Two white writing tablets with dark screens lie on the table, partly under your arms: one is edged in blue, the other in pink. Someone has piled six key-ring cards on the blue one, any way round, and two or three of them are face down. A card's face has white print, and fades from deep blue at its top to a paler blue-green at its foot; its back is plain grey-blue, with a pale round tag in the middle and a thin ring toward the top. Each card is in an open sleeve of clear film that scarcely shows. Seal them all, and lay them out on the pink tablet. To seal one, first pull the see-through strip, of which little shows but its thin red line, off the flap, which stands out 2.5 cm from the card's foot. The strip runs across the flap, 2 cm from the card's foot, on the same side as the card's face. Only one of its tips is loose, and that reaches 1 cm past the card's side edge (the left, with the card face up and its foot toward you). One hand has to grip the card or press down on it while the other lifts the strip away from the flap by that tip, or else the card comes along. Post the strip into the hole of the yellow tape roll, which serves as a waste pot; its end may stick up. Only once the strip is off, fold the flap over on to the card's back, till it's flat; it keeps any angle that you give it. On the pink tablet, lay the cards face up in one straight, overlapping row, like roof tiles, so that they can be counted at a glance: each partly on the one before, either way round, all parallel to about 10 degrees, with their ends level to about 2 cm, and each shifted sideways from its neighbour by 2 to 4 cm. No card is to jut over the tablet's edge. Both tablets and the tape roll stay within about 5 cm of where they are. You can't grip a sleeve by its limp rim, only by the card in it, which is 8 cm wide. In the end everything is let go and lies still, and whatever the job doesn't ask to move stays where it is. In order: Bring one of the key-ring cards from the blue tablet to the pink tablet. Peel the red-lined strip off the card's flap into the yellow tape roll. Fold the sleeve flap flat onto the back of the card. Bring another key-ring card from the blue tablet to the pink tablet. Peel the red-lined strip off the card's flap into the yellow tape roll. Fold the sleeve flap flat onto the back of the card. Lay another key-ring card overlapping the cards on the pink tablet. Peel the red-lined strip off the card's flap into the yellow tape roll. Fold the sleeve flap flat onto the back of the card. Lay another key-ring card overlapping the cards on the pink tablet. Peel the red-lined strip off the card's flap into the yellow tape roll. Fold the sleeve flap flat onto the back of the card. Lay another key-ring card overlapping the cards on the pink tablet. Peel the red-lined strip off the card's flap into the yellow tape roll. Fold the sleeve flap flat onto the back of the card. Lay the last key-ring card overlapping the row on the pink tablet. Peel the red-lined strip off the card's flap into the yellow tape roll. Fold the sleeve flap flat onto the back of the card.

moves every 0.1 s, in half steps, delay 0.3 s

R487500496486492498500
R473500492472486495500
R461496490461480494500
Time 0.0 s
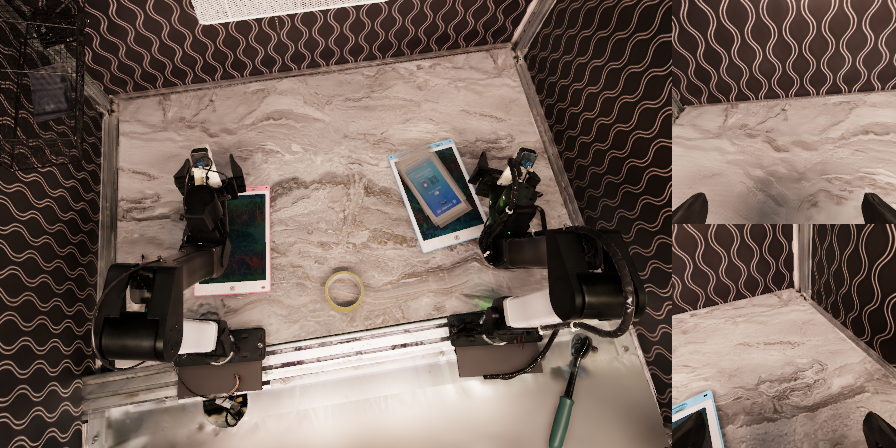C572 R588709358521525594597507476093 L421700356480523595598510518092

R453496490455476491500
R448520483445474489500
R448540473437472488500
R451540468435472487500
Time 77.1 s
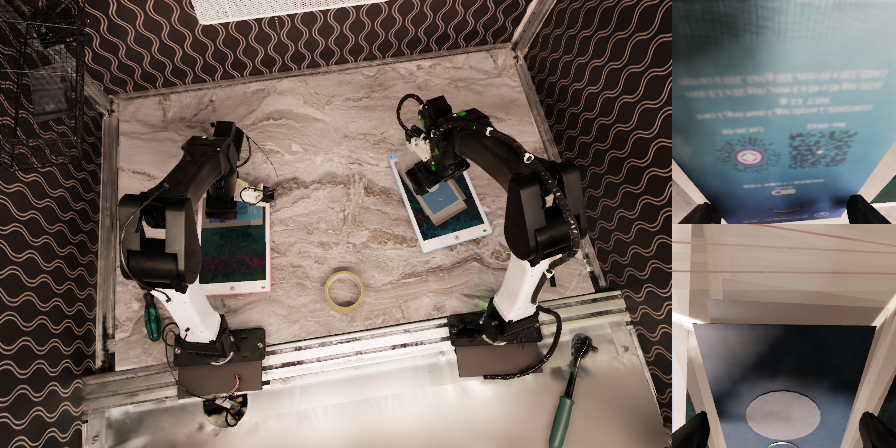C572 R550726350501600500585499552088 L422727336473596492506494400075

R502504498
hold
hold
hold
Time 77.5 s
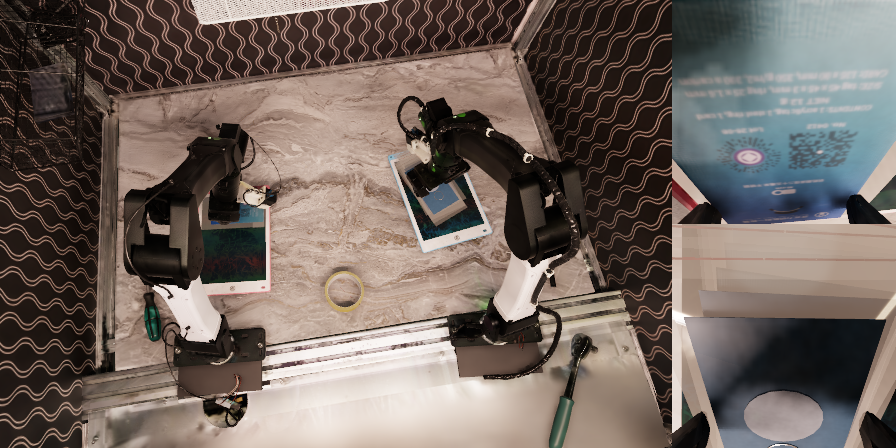C572 R550727349501600499585500552088 L423729336471595490505492401075

hold
hold
R500500500500500500495 L502502502502500498514
R500500500500500500495 L502502502502500498506
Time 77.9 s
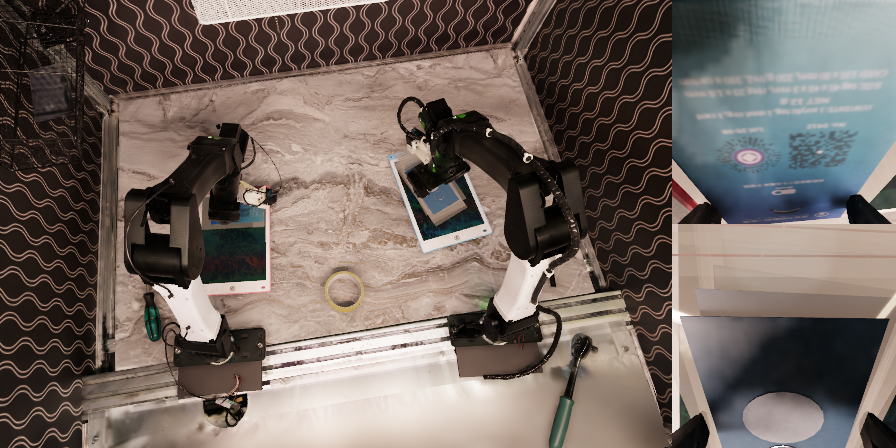C572 R551727349501600499585500552088 L423729336471595490506491401075

R500500500500500500494
R500500500500500500494 L499502504
R500500500500500500494
R500500500500500500494 L499500496
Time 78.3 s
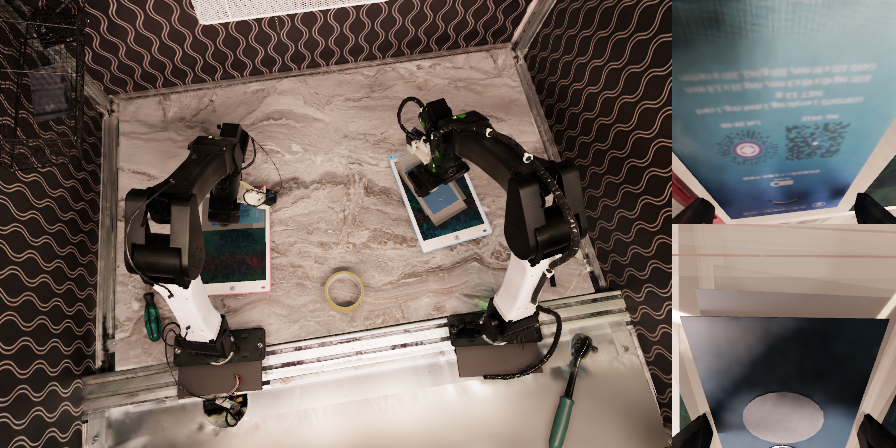C572 R551727349501600499585500552084 L423729336471595490505491401082

R500500500500500500494 L499500492
R500500500500500500494 L499500492
R500500500500500500495 L499500492
R500500500500500500495 L499500492
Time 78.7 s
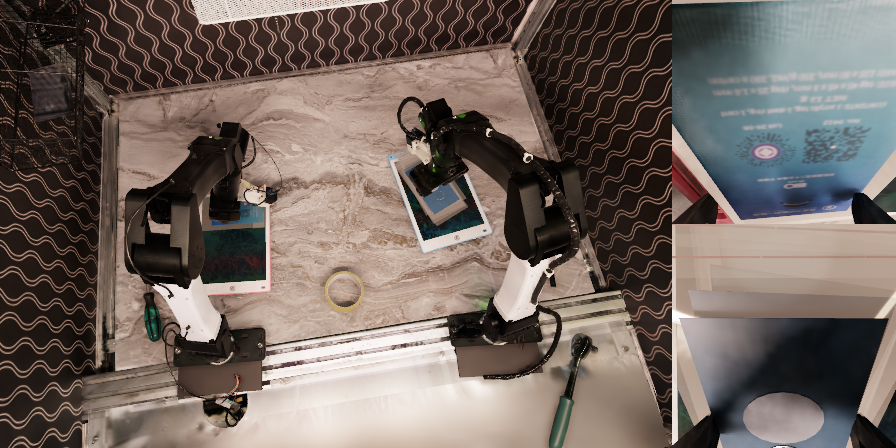C572 R551727349502600499585499552076 L423729337471595492505493400081

R500500500500500500507 L501500492
L501500492
L501500492
L499500492
